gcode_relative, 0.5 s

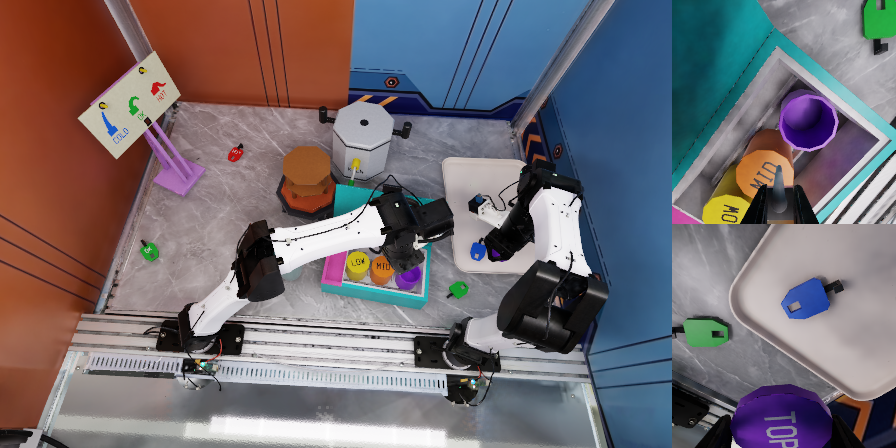R 225 -394 137, -5 -8 -100, 67 -74 2, 58. L 187 -153 135, 12 -19 -97, -86 -52 -1, 17. Camera -141 -9 913, 46 1 -89, 6 -100 2

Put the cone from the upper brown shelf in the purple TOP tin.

T1 G91 G1 X0.0 Y0.0 Z0.0 A0.0 B0.0 C0.0 S54.4
T2 G91 G1 X-6.5 Y-12.3 Z-14.9 A0.7 B0.5 C-1.4 S14.0
